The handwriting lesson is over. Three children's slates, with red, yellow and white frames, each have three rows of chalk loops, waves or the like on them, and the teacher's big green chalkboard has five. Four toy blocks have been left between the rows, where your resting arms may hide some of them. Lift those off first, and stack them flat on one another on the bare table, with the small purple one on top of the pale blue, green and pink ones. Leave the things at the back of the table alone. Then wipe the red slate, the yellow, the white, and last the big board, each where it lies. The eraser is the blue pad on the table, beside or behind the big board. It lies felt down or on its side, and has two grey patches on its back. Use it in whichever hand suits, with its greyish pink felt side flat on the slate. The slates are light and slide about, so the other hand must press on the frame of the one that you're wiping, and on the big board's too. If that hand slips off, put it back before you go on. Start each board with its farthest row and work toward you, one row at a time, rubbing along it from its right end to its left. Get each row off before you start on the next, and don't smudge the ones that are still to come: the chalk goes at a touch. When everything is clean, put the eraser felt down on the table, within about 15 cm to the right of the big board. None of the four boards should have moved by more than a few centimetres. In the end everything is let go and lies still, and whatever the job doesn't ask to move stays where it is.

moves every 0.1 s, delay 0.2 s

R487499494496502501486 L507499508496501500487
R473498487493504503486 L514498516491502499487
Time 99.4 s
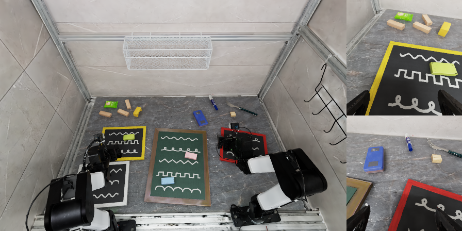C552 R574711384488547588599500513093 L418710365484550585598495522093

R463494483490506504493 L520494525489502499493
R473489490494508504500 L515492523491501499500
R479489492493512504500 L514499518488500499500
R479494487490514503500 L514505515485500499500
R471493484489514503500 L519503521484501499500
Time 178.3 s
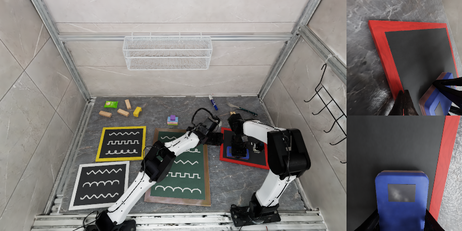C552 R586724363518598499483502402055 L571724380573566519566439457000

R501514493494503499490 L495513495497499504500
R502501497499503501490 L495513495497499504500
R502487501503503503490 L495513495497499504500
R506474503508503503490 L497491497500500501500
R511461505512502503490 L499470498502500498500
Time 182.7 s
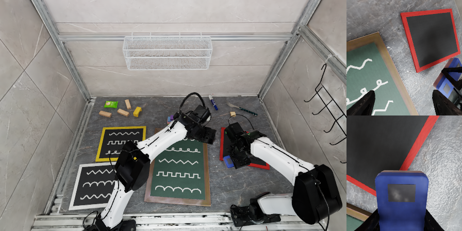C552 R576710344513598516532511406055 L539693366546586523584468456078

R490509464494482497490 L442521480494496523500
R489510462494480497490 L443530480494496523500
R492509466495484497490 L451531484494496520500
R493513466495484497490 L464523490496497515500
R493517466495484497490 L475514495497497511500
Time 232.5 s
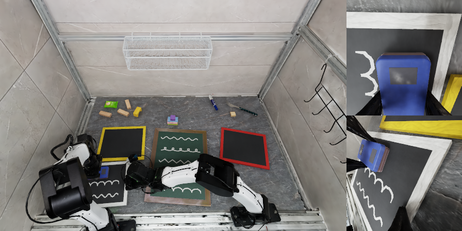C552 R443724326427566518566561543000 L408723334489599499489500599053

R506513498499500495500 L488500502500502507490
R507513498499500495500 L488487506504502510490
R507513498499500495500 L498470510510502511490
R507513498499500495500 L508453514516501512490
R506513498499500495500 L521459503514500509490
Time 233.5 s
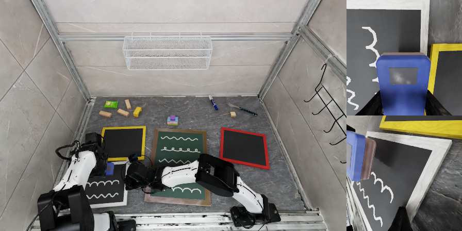C552 R443724326427566518566561543000 L418711333482597514494485599053

R507513498499500495500 L513502483498497502490
R506513498499500495500 L512501485498497502490
R507513498499500495500 L505500489499497502490
R507513498499500495500 L501502493498497502490
R507513498499500495500 L499504495498498502490
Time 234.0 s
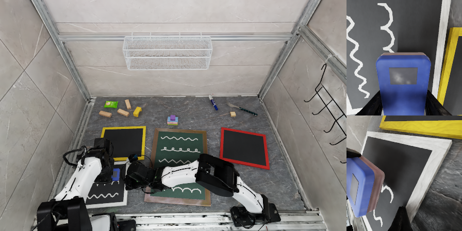C552 R443724326427566518566561543000 L426713327483598511493488599053

R507513498499500495500 L500506496497499502490
R507513498499500495500 L500508495496499502490
R506513498499500495500 L500509496496499502490
R506513498499500495500 L500509497496499502490
R507513498499500495500 L499508498497499502490
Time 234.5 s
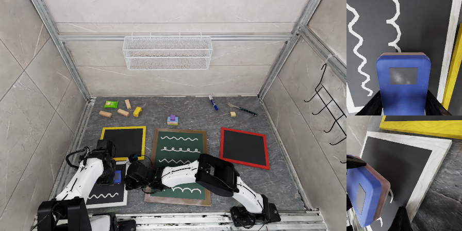C552 R443724326427566518566561543000 L427715326484598508492491599053

R507513498499500495500 L498505500498499503490
R507513498499500495500 L497502500499499503490
R507513498499500495500 L496501501500499503490
R507513498499500495500 L495501500500499503490
R506513498499500495500 L495501500500499503490
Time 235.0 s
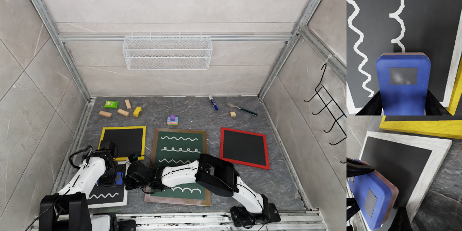C552 R443724326427566518566561543000 L428717325484599506492493599053

R506513498499500495500 L495500500499499503490
R507513498499500495500 L496500500
R507513498499500495500 L497500500
R507513498499500495500 L498499501
R506513498499500495500 L499499501
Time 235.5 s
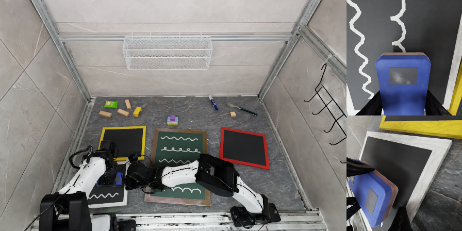C552 R443724326427566518566561543000 L427717325482598505491494599053

R507513498499500495500 L500499502
R507513498499500495500 L500499502
R507513498499500495500 L500499502
R507513498499500495500 L500498502
R507513498499500495500 L500498502
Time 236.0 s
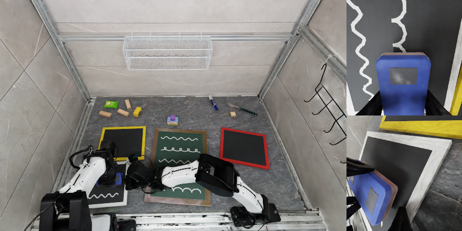C552 R443724326427566518566561543000 L427717325481598504491494599053

R507513498499500495500 L500498502
R507513498499500495500 L500498503
R506513498499500495500 L500509499497500499490
R507513498499500495500 L500520495493500499490
R507513498499500495500 L500522493492500499490
R507513498499500495500 L500518493494500499490
R507513498499500495500 L500513492496500499490
R507513498499500495500 L501513490496500499490
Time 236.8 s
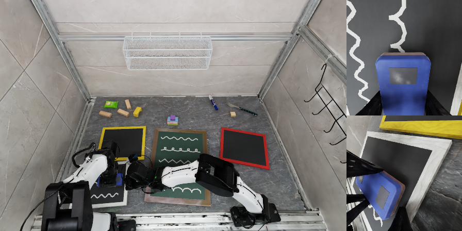C552 R443724326427566518566561543000 L427722325482598500491499600053

R507513498499500495500 L500508491497500499490
R506513498499500495500 L498504491498500499490
R507513498499500495500 L486504490
R507513498499500495500 L474504489
R506513498499500495500 L465504489
R507513498499500495500 L465504489498504500490
R507513498499500495500 L466504490498506500490
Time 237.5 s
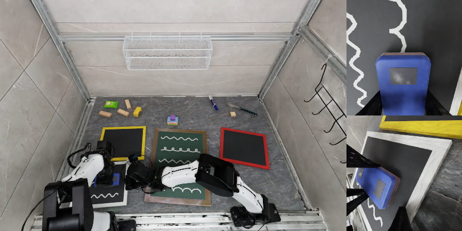C552 R443724326427566518566561543000 L419722325482598499487498599053

R507513498499500495500 L467505491498506499490
R506513498499500495500 L471504493498506498490
R506513498499500495500 L474502495499506498490
R506513498499500495500 L485507496498506498490
R507513499499500495500 L495513496496505497490
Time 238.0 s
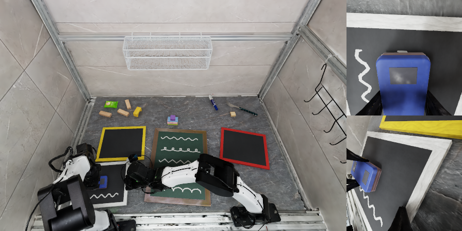C552 R443724326427566518566561543000 L407722322484599498487500599053

R507513499499500495500 L501513497496504498490
R507513498499500495500 L502512496496502498490
R507513498499500495500 L502501499501501501490
R507513498499500495500 L501489502504500504490
R507513498499500495500 L512473505510500506490
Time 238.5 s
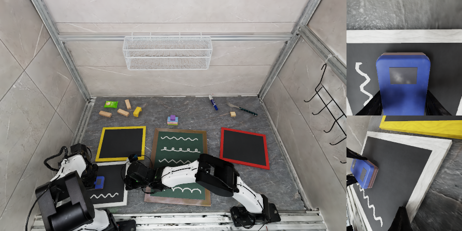C552 R443724326427566518566561543000 L405722322485599497491501600053

R507513499499500495500 L523459508515500507490
R507513498499500495500 L532468494511499504490
R507513498499500495500 L537487477504497500490
R507513498499500495500 L536505465497496497490
R507513498499500495500 L533513462494496496490
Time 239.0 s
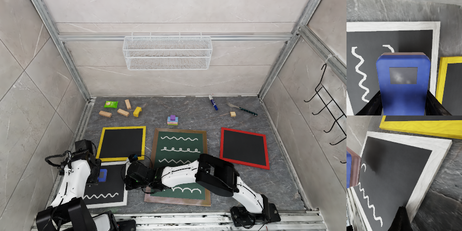C552 R443724326427566518566561543000 L413709326477596516495482598053

R507513498499500495500 L527511467495496497490
R507513498499500495500 L521510472496496498490
R507513498499500495500 L517509476496497498490
R507513498499500495500 L511508481496497499490
R507513498499500495500 L508511485495497499490
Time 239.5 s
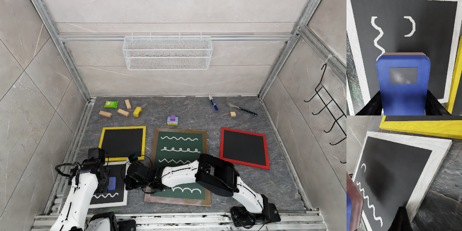C552 R443724326427566518566561543000 L423711317480597514494485599053

R507513498499500495500 L506513487494498499490
R507513498499500495500 L506515487494498499490
R507513498499500495500 L506515488494499499490
R507513498499500495500 L506514489494499499490
R507513498499500495500 L506514490495499499490
